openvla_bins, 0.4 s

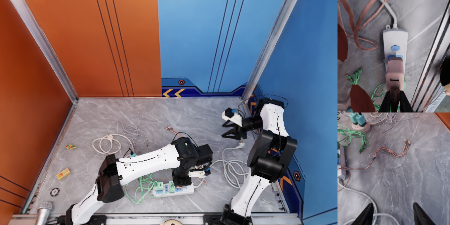R 265 85 835, -72 31 62, 24 -73 64, 56. L 44 284 748, -5 66 75, 10 75 -65, 15. Camera 875, 0 -65 -76

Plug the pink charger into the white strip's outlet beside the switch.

128 128 128 128 128 128 154 125 130 130 129 127 131 0
